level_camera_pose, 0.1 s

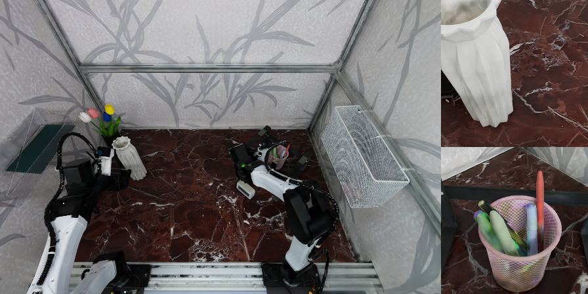R 194 723 534, 62 42 66, 73 0 -68, 93. L -377 647 417, 6 58 81, 100 0 -8, 75. Camera 885, 0 77 64, 100 0 0
R549681384562542566573500432093 L406662354506558581600500492075

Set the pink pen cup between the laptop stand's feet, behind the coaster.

R549678382563541566573499431094 L406662354507558581600500492075
